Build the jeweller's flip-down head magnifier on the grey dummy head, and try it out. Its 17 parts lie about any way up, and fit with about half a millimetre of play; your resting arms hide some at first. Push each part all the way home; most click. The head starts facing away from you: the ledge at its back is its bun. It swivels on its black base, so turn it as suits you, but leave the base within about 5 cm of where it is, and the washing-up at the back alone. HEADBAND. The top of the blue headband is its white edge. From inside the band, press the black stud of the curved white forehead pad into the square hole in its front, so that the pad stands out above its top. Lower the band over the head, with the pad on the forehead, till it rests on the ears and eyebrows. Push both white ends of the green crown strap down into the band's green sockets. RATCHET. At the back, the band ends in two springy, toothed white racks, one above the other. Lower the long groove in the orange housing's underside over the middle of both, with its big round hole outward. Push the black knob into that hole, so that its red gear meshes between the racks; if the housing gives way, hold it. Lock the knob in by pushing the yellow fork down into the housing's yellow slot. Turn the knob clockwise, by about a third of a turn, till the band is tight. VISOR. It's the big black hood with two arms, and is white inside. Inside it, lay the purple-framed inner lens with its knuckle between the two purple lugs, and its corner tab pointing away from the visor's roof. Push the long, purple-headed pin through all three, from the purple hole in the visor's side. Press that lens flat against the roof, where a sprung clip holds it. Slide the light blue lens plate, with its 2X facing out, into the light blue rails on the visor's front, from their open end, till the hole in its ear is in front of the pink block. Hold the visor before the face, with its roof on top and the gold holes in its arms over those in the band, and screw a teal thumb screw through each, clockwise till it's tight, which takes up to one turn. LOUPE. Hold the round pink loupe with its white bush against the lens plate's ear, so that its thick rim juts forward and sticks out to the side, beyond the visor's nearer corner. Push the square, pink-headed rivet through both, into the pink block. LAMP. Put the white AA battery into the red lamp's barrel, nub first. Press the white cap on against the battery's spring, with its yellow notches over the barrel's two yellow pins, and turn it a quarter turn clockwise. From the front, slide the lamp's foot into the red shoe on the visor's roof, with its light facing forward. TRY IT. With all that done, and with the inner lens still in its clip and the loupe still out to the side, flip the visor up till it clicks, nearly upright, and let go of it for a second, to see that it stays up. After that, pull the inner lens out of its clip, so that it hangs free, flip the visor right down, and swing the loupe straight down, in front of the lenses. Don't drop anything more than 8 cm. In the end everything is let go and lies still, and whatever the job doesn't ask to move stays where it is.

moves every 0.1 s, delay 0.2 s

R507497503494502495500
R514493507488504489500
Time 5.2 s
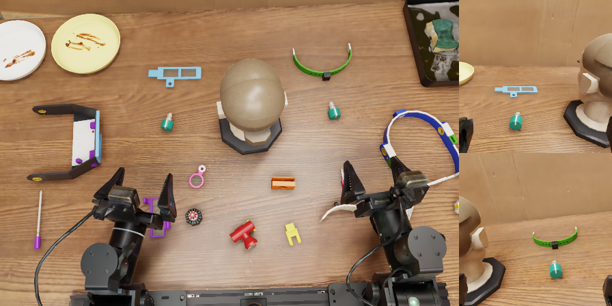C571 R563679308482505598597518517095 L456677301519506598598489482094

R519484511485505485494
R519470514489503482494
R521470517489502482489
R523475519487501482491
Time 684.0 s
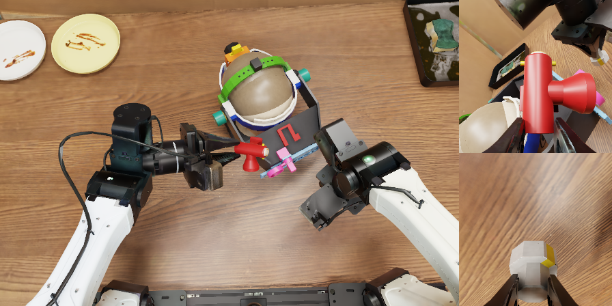C571 R551701299505599512435494576021 L499666308594524525503565424022

R477465504492517524490 L496514496495482488490
R477465504492517524490 L495515493495483487490
R477467504491516524490 L496512496493488491490
R478467504491516524490 L497509503492492495490
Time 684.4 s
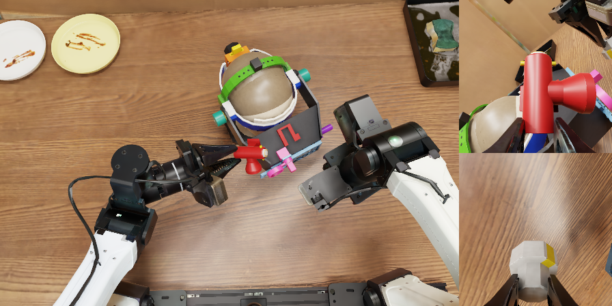C571 R546689300485599508451486586021 L498667306590510541523570432022

R479467504490516525490 L499504507494494498490
R480466504490516525490 L500503506497496499490
R480465505490516526490 L501503504498497500490
R480465506491516526490 L501504504498498500490
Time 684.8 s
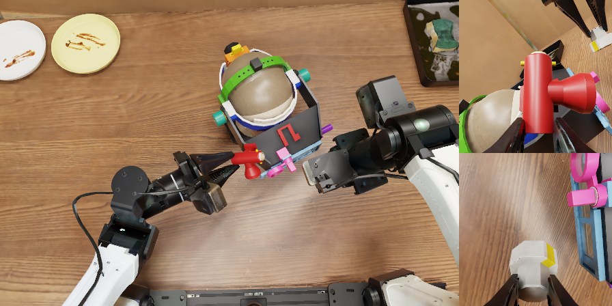C571 R542678301465594504469484594021 L497669304588507546531565431022

R482465507491515526490 L501503503
R483465507490515526490 L501503502
R478467507490513525490 L501502501
R474469507491512525490
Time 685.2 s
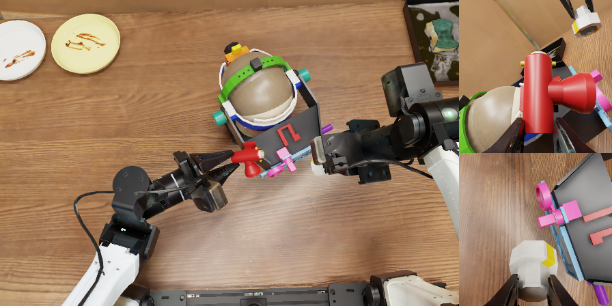C571 R539669303448585505486486598021 L497669305588507548533564430022

R469476504492509518490
R469482503494506512490
R471486501495504508490
R476488500496503506490
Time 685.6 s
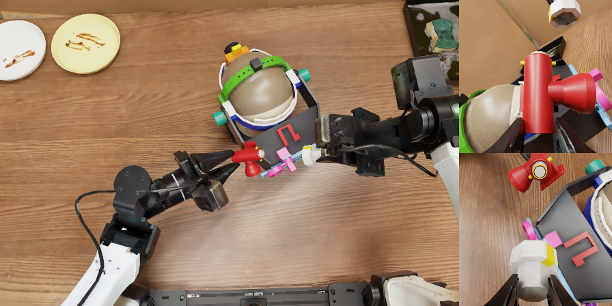C571 R533662305432573507500491600021 L498670306587508548533563430022

R480489500496502504490
R483490499497502504490
R486491501498502503490
R487493501498502503490
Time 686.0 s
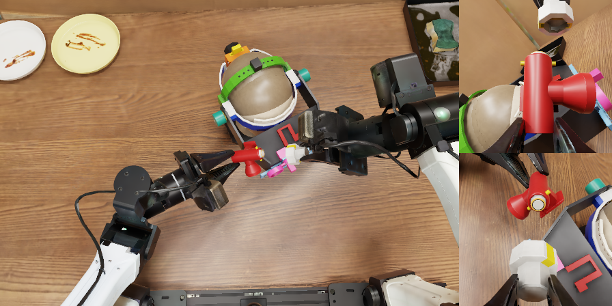C571 R526660305430571506502494600021 L498670306587508548533563430022

R488493501
R488493501
R490494501
R493495501
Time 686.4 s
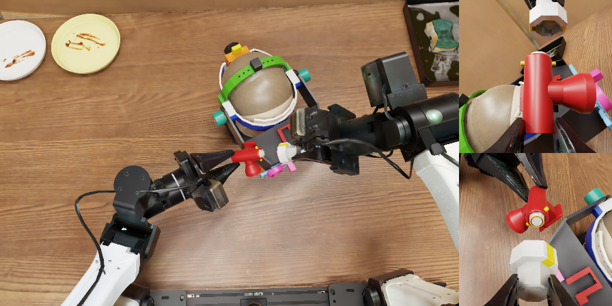C571 R523659305429570506503495600021 L498670306587508548533563430022

R496495502
R497495502
R497495502
R497495502
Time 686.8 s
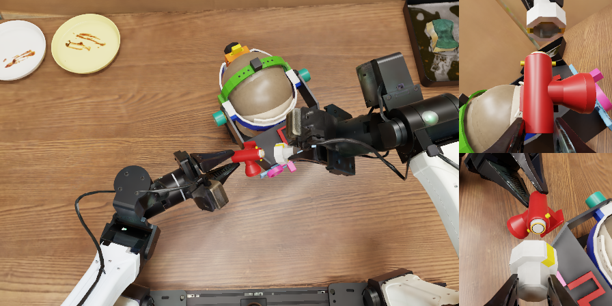C571 R522659305429570506504496600021 L498670306587508548533563430022

R497497501
R498499501
hold
hold
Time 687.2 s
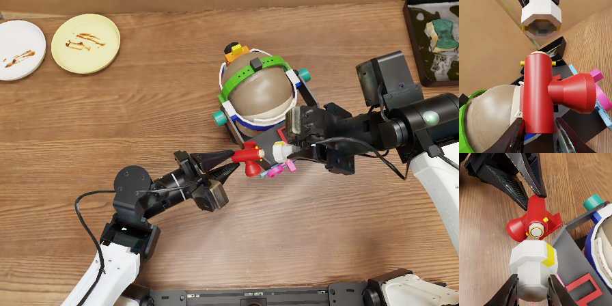C571 R521658305428569506504495600021 L498670306587508548533563430022

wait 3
R494502500
R491502501501499499490
R490504500
R495505500
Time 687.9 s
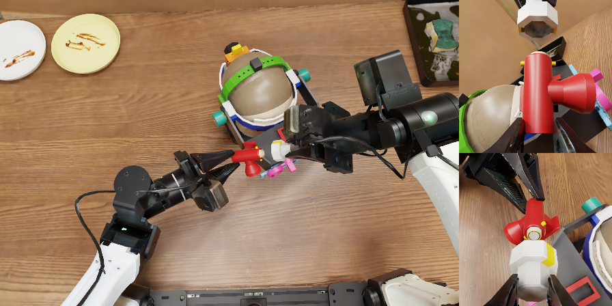C571 R520657306428569507504494600021 L498670306587508548533563430022

R496506500
R496507500
R495509500
R496511499497502498490
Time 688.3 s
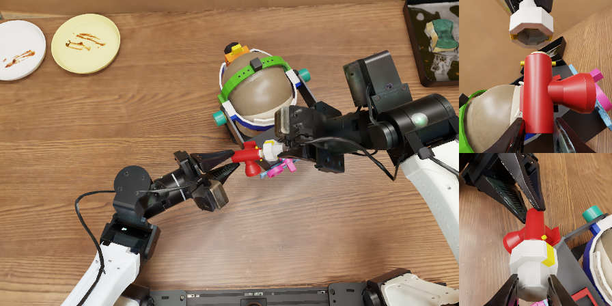C571 R517657306428569507502493600021 L498670306587508548533563430022

R498512498497502498490
R501513498496502498490
R503513497496501497490
R503513497496501497490
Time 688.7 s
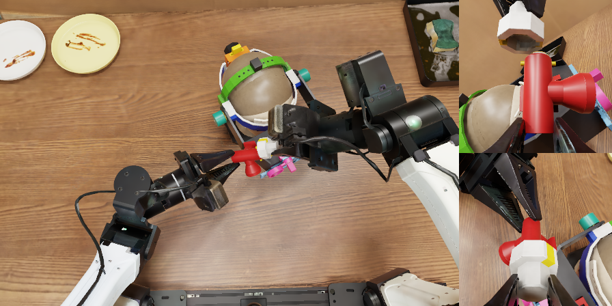C571 R514657307427568508503491600021 L498670306587508548533563430022

R503513497496501497490
R503512496497501498490
R503510497497500498490
R502506498
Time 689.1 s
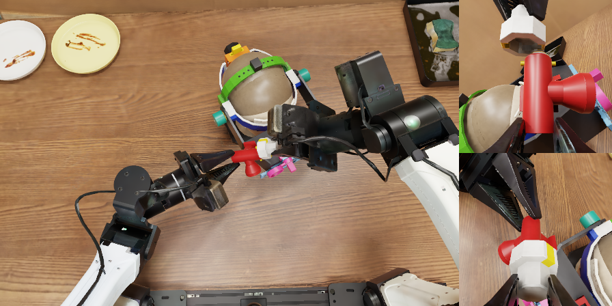C571 R514658307428569508504492600021 L498670306587508548533563430022

R501502499
hold
hold
hold
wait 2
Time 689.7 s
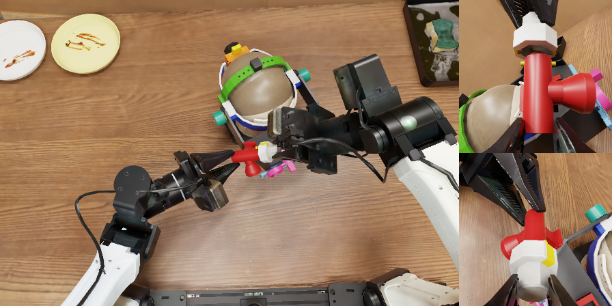C571 R515660306429570507504494600021 L498670306587508548533563430022

hold
R499501500501501499490
R498502501
R498501501
R499499501
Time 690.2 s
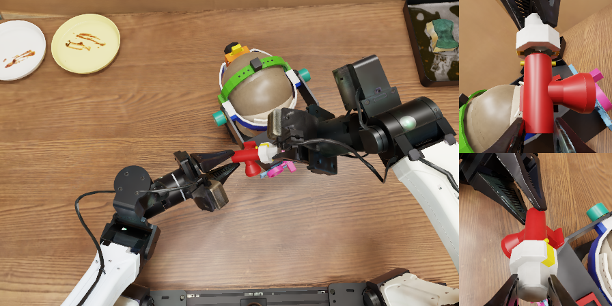C571 R515661306429571506503495600021 L498670306587508548533563430022

R499498501
R499497501
R498497501
R498497501
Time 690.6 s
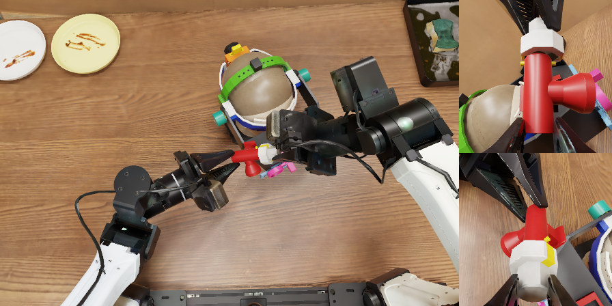C571 R515661306430571506503494600021 L498670306587508548533563430022

R499497500
R500497500
R500497500
R500497500
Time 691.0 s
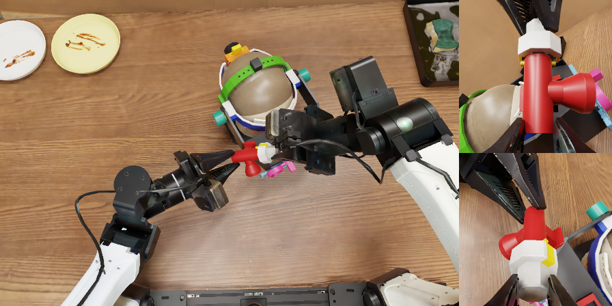C571 R515661306430571507504494600021 L498670306587508548533563430022

R500497500
R500498500
R500498500
R500498500
R500498500
R500498500
R500498500
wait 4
R499499500
R497500500
R497500500
R498501500
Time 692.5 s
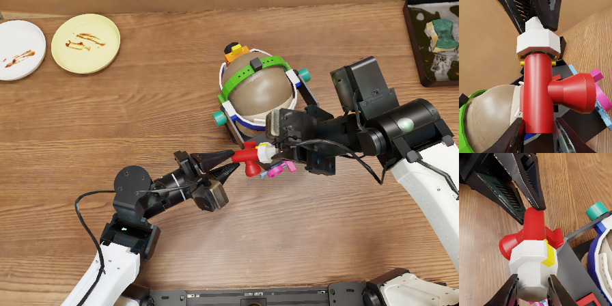C571 R514661306430571507504494600021 L498670306587508548533563430022

hold
hold
hold
hold
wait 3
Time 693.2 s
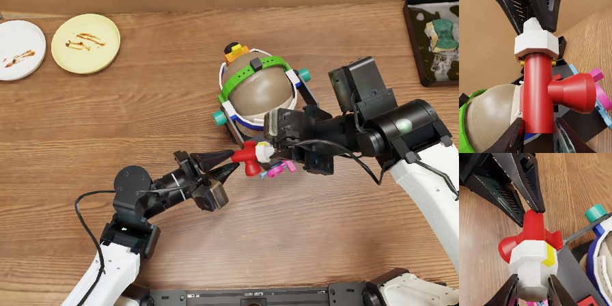C571 R514661306430571508504493600021 L498670306587508549533563430022

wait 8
R500501500
R497503500
R494504501
R494504501
R495503500498499501490 L502498498500501500490
R495503499497499501490 L503496496501503500490
R494503498497498502490 L505494494502504499490
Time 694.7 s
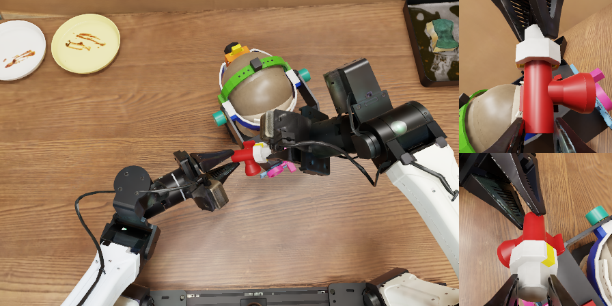C571 R513662306430571508504493600021 L498670306587507549534564431022

R494503498497498502490 L505493493502505499490
R494503498497498502490 L505494494502505499490
R494503498497498501490 L504494494502504499490
R495503499497498501490 L504494494502504499490
R495503499497498501490 L504495494501504500490
R495503499497498501490 L504495494502504500490
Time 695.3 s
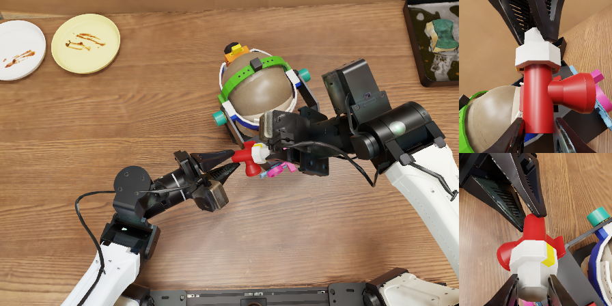C571 R512662306430571508504493600021 L498670306587507548533564431022

R496502499497499501490 L504494495502504499490
R496500499 L504493495502504499490
R496500499 L504493495502504499490
R496500499489504502490 L504493495503504499490
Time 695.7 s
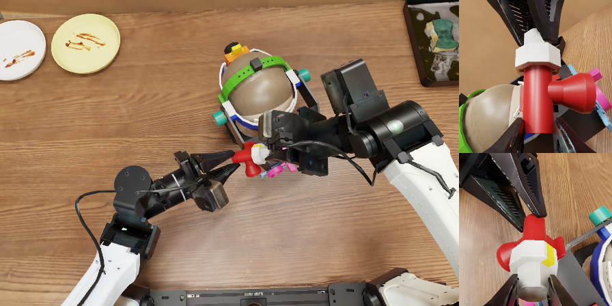C571 R512662306430571507504494600021 L498670305587508548533563430022

R496500499481509503490 L504493495503504499490
R496500499469516504490 L504492495503504499490
R496498499460521505490 L504491496503504499490
R496498500455525506490 L504491496503503499490
R495498500453527506490 L504491497503503499490
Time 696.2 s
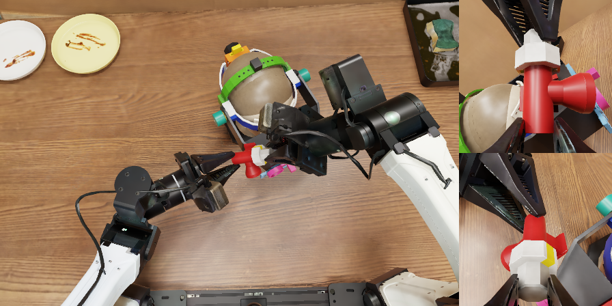C571 R512663306430571500514513598021 L498671305588508548533563429022

R495498500452528505490 L503491497503503499490
R495497500451528505490 L503491497503503499490
R495497500450528505490 L503491497503503499490
R495497500450527505490 L503491497503503499490
